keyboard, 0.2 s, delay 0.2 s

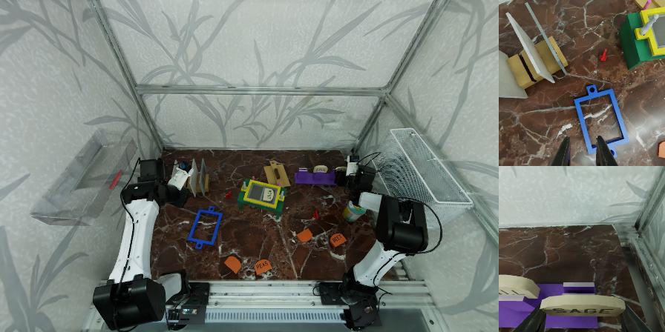R 457 768 604, 4 44 90, 100 0 -5, 63. L -232 654 405, 25 82 51, 90 0 -44, 22. Camera 886, 1 77 64, 100 -1 0

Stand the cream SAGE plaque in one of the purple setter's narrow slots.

R> f3 w4 x40
